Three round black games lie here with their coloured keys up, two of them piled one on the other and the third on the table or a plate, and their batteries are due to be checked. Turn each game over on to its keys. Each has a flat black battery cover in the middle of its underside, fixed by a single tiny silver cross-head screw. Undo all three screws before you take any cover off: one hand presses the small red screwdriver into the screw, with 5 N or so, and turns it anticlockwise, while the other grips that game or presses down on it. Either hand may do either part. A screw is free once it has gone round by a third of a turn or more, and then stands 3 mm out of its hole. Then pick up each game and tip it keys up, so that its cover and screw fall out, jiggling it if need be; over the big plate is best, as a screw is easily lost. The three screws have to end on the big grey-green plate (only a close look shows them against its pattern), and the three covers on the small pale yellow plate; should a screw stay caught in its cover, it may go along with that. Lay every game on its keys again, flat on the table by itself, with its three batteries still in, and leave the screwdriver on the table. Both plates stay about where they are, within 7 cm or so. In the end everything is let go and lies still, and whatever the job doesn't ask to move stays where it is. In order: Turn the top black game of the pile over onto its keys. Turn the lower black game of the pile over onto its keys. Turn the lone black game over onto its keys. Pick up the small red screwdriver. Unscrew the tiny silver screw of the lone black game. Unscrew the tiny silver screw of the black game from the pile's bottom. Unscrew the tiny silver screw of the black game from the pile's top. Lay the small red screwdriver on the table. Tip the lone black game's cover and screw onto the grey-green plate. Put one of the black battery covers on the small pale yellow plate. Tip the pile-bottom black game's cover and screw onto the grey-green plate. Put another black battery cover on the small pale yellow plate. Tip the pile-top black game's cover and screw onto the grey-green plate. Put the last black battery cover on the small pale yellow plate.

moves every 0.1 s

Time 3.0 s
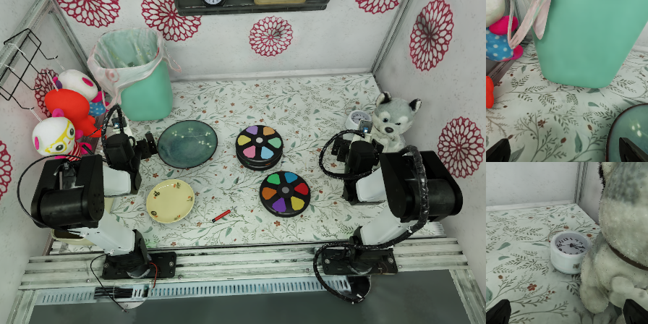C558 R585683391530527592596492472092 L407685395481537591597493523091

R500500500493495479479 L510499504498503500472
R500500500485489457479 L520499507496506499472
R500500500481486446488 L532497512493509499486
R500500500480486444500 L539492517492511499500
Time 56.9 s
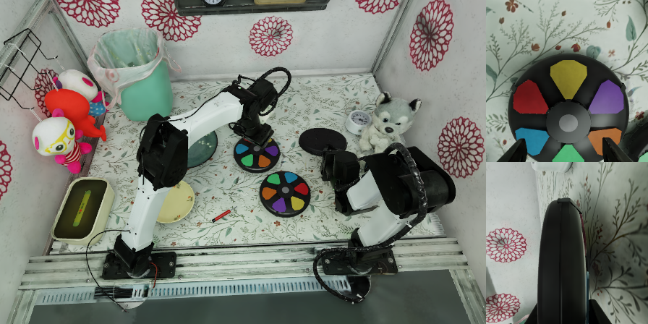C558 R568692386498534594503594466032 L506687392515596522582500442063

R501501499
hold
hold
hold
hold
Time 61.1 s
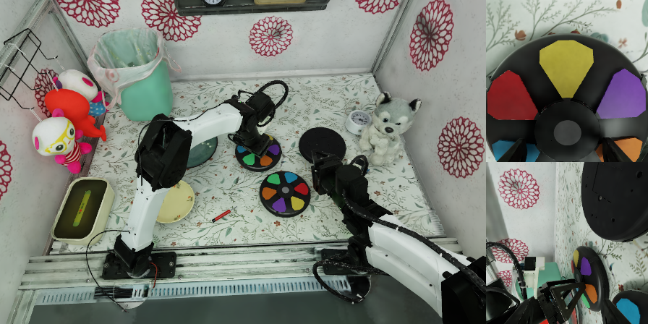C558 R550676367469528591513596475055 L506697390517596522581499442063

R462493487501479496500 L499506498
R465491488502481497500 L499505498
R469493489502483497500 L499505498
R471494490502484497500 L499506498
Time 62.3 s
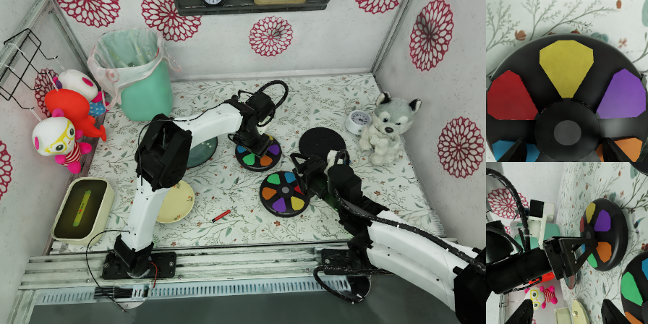C558 R535671362446526580522596484055 L506697390517596522581499442063

R485494496502492499500 L499506498
R488496497502493499500 L499506498
R491497497502494499500 L499506498
R491498497501495499500 L499506498
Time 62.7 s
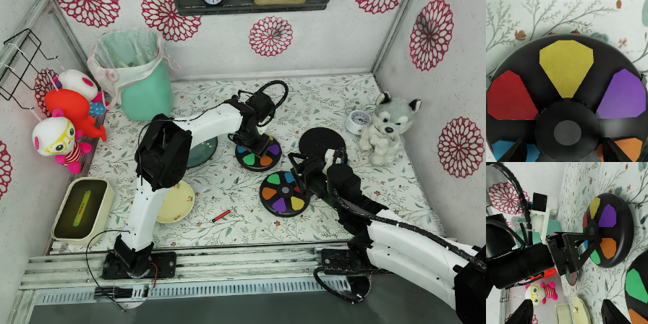C558 R533670362444525579522596485055 L506697390517596522581499442063

R492498498501496499500 L499506498
R492498498501496499500 L499506498
R494498498501496499500 L499506498
R495497499501497500500 L499506498
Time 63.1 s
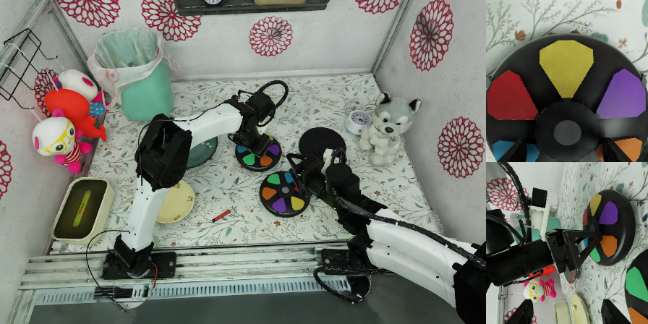C558 R532670362442525578523596486055 L506697390517596522581499442063

R497498499 L499506498
R499499500 L499506498
L499506498
L499506498
L499506498
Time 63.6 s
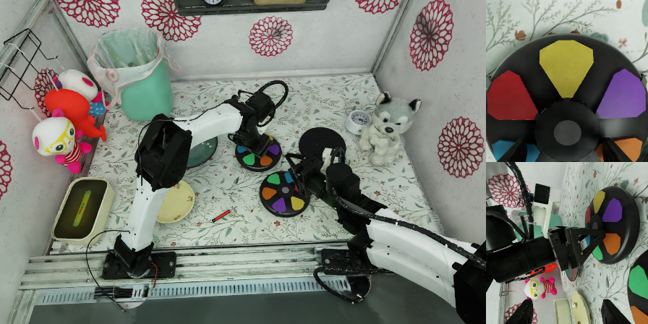C558 R531670362441525577523596487055 L506697390517596522581499442063

L499505498499500501466
L499506498499500501466
L498507498498500501482
L497507497
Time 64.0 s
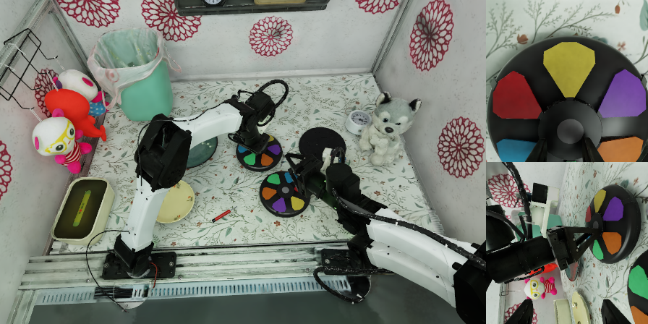C558 R531670362441525577523596487055 L506696391517596523581499442030

L497507496
L497507497
L497507497
L498507496
L498507496
L498506496
L498506497
L498506496
L498506497
L499505498
L499505498499500501534
L499505497499500501534
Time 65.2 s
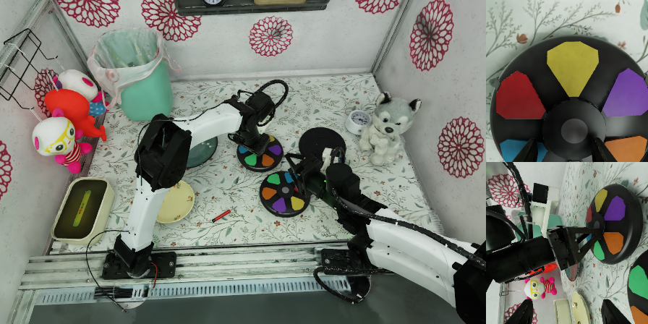C558 R531670362441525577523596487055 L506696391518596523581499442054

L499505498499500501518
L499504498
L499504498
L499504498
L499496498
L499488498
